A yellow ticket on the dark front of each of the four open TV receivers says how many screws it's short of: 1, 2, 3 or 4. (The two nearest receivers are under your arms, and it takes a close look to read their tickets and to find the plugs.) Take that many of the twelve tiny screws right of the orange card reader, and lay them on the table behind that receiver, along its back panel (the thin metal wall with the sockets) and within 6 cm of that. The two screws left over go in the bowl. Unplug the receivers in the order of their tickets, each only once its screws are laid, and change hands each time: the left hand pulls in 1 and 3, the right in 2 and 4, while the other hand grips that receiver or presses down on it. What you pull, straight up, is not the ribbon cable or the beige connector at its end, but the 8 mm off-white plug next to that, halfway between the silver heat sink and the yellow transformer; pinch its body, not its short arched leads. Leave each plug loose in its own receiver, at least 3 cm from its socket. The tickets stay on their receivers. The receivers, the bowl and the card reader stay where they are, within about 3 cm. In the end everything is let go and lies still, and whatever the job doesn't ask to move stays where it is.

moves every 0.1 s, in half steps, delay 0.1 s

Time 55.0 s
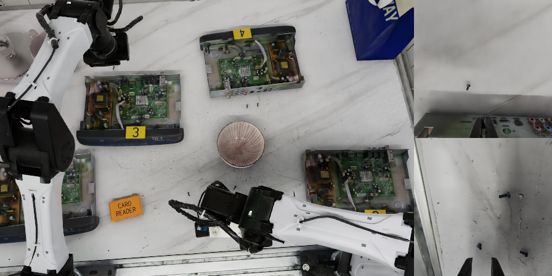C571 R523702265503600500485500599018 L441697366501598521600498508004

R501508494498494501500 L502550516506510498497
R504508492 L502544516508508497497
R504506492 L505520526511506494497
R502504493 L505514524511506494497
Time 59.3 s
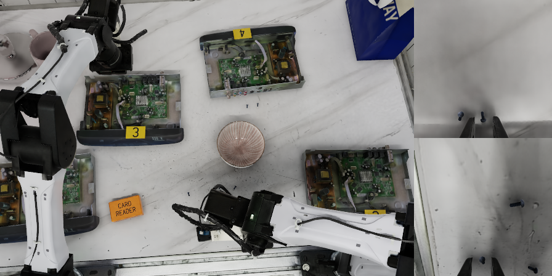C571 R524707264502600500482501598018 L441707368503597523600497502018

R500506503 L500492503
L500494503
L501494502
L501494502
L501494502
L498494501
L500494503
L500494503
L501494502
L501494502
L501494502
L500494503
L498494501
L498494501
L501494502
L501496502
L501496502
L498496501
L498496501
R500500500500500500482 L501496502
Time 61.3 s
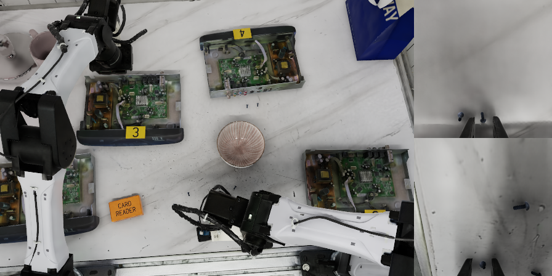C571 R524707264502600499482501598018 L441707368503597523600496502018

R499500498500500500482 L501496502
R500500497498500501494
hold
hold
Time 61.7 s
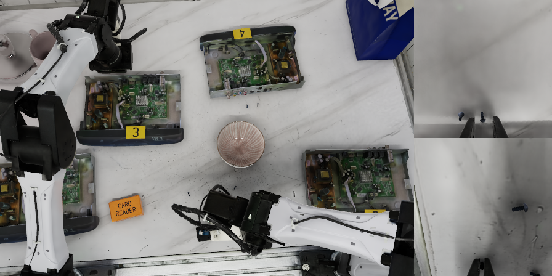C571 R524707264502600500482501598004 L441707368503597524600496502018

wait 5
R502492499
R502484499
R502458499500508500497 L499490498
R502432499500518500497 L499478498
R497392512501534502497 L499456498
R492366526502550503497 L500438497496498498500
R499374558501562502497 L512424476493498498500
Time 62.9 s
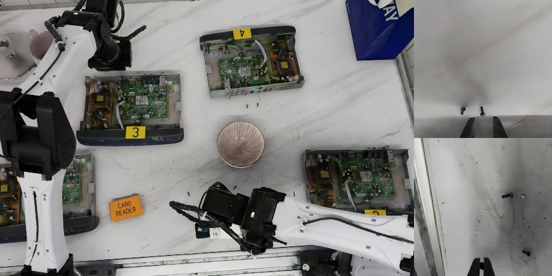C571 R521696266500600500492500600004 L441701369503597525600496502018

R511394584499568496497 L521422452488498497500
R519434613497568492497 L537452413480498497500
R514464629496562491497 L552472392479498498500
R508486634496558491497 L566496378482498499500
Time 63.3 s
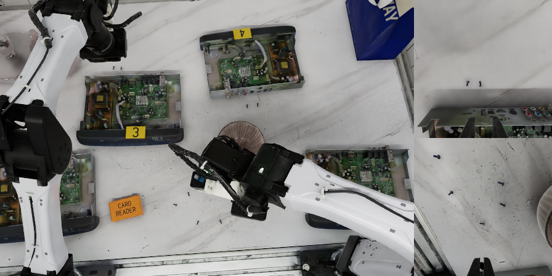C571 R521684284499600500527500596004 L444687362504597523600495503018

R502490636496552495497 L569512379483498500500
R495486634502550499497 L567520383486496501500
R494484632503548500497 L565522389490494500500
R495484624502546499497 L568520384490492500500
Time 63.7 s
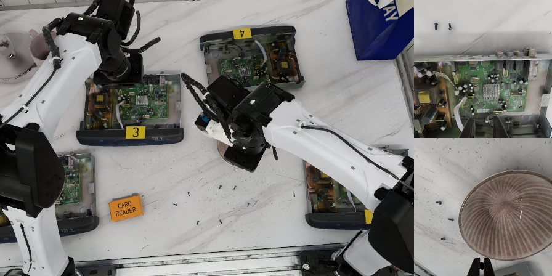C571 R520685306500600499552501586004 L456686341504599514600496501018

R496486618499546498497 L571518377491490502500
R499490613499546498497 L574516375491490502500
R500496607499546498497 L574518368490490503500
R503510590498546497497 L571520365490488503500
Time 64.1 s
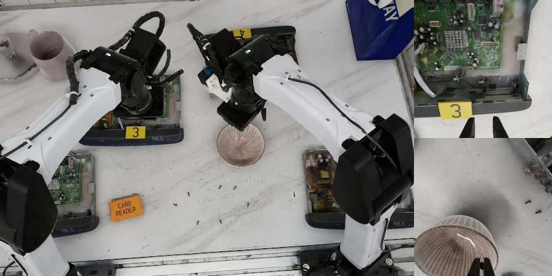C571 R518685327499600500569501572004 L469686320505599511600494501018

R505522576498546497497 L569522361489488506500
R506546555496548495497 L566526364488486507500
R505562544498552497497 L562530369488486507500
R503568528499548498497 L545546389486484508500
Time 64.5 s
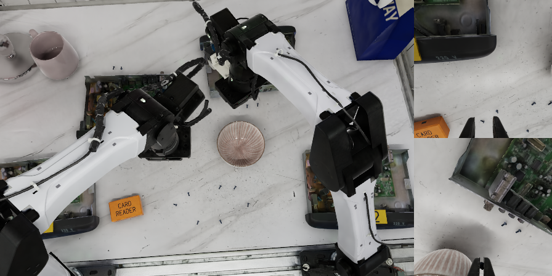C571 R519693337501600497583501556004 L483685299506600507600494500018

R500568523503544500497 L531558407487484510500
R500556517506530501497 L517578435489484508500
R499546516506520501497 L510594453490486510500
R499532518506512501497 L503592470492490509500
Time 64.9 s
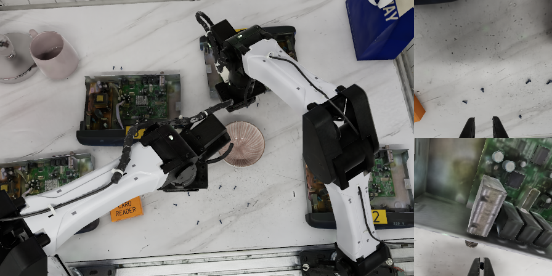C571 R519703337501600496590501543004 L488692287504600504600496504018

R499524516506510501497 L501590484492492509500
R501518514504508499497 L497574490492494509500
R503514510502506499497 L494560489493496508500
R503508510502506499497 L490548487493496508500
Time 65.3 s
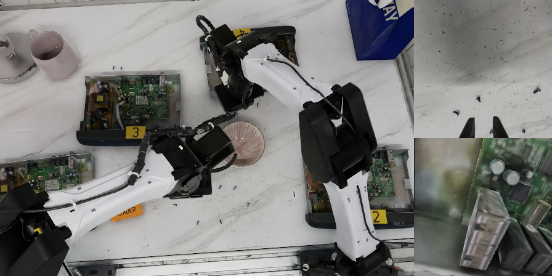C571 R518706338500600498591501542004 L490699286504600503600496506018

R504506509502506499497 L486544485492498509500
R506502508503506498497 L485540484490498510500
R506502508503506498497 L484540482491498512500
R506502505500506497497 L482540483491498512500
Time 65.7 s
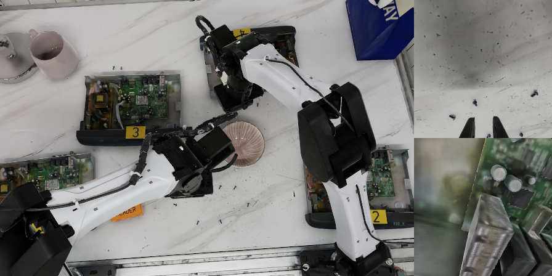C571 R518706339499600498591502541004 L491699287505600504600495507018

R506500505 L482540483491498512500
R506500505 L484534485493500510500
R502498503 L490520490495500506500
R501496504 L498506497
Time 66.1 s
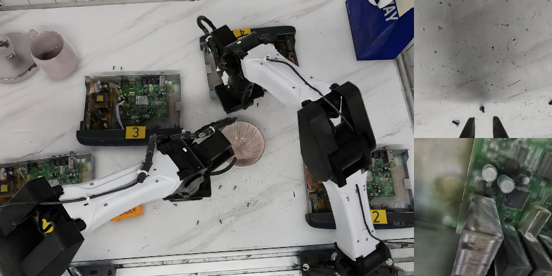C571 R519707339500600497592501539004 L488704285500600500600500507018

R500494503 L502500499
R500496503
hold
hold
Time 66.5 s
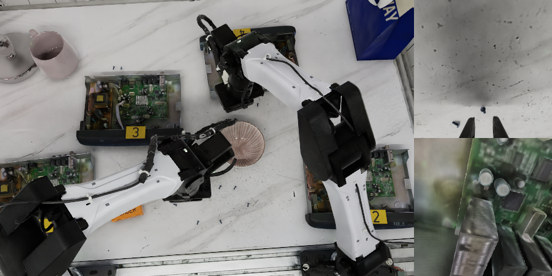C571 R518706339500600498592501539004 L488704284500600500600500507018

hold
hold
hold
R499500498500498500515 L499506498
R500500500501498502515 L499512498
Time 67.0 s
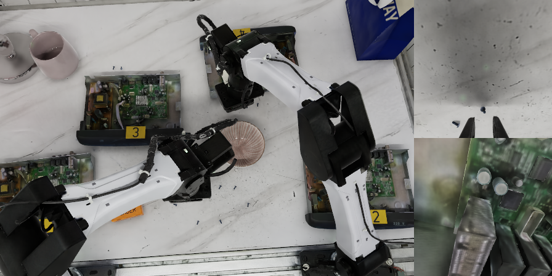C571 R519706339500600498592501539006 L488704284500600500600500507018

R500500500501498502512 L499518498
R499500498 L499520498
R499500498 L499520498
L500516500
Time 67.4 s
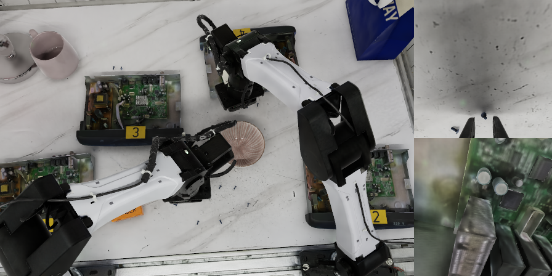C571 R519706339500600498592501539018 L488707284499600500600501507018

L500514500
L501508502
R498496501 L500506500
R498494501
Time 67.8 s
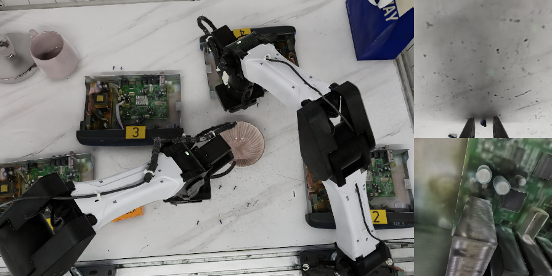C571 R519707339500600497592501539018 L488708284500600500600500507018

R498494501
R498494501
R498494501
R498494501
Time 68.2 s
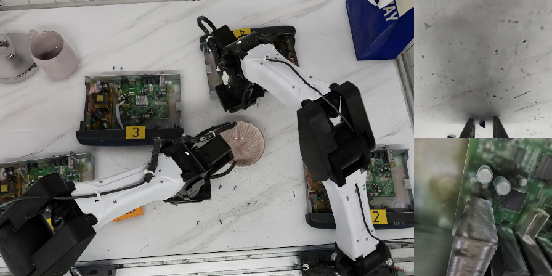C571 R519707339500600497592501539018 L488708284500600500600500507018

R498494501
R498494501
R498494501
R500494500
R500494500
R500496500
R498496501
hold
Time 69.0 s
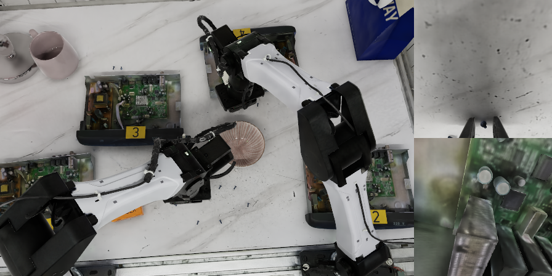C571 R519707339500600498592501540018 L488708284500600500600500507018

hold
hold
L500500500500500500482
L500500500500500500482
L497500500498500501494
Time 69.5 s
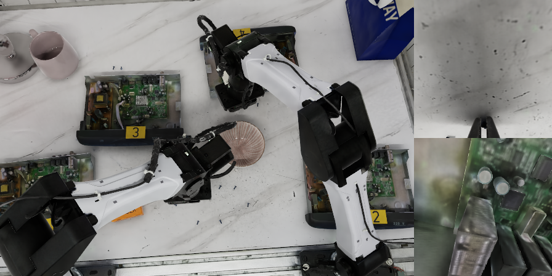C571 R519707339500600498592501540018 L489708284501600500600499507004

L496500498
L496500498
L496500498
L496500498
L496500498
L496500498
L496500498
L496500498
L496500498
L496500498
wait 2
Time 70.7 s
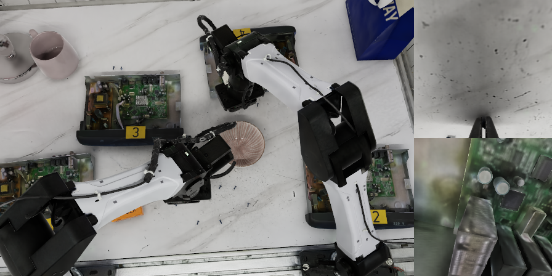C571 R519707339500600498592501540018 L488708284500600500600500507004

hold
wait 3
L503492500
L503484500
L502452503503500498497
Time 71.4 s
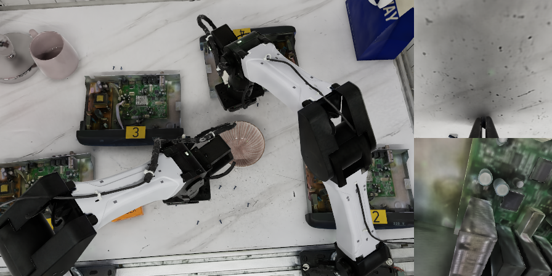C571 R519706340500600498592501540018 L487708283498600498600502507004

L508422511507500492497
R502490499 L501392542513500488497
R502480499 L490372567516502485497
R502452499503504498500 L467394609519502486497
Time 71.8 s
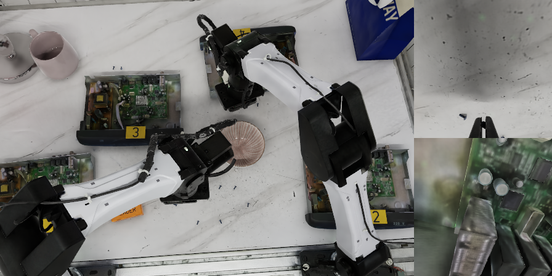C571 R518706340500600498592501540018 L487698286499600499600501507004

R502426496505506496500 L443424637518502491497
R505396476509512496500 L429458653519506496497
R510376460512518493500 L430476660519510498497
R512392426512520493500 L435490661519514498497
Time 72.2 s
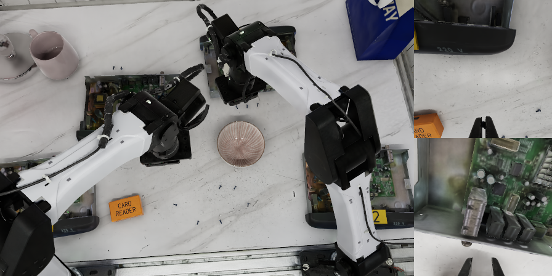C571 R518693339500600503593499536018 L476690308503600504599496511004

R514424402511520494500 L438490664520514497497
R520470383508520494500 L438486661523514498497
R521498384508522494500 L441482661523514498497
R516510388512522496500 L444482652523512498497
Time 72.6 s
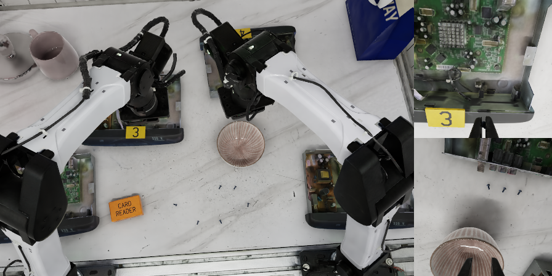C571 R521681320502600506595496529018 L465691332504600509599495509004

R511510394517522500500 L446484645522512499497
R509508388520524503500 L450486630519510498497
R508504384521526504500 L454486622518510497497
R510516383522528503500 L458494611516508498497
